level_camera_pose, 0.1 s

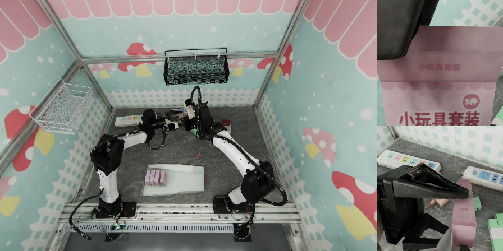R -36 645 530, -56 49 67, 81 17 55, 31. L -61 702 582, 95 2 30, 14 85 -51, 65. Camera 922, -2 80 60, 100 2 0
R491661383444549567581517555031 L485675396595502530514585449065

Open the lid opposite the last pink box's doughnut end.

R492664380443548567581517556031 L485675396596502529514585449060
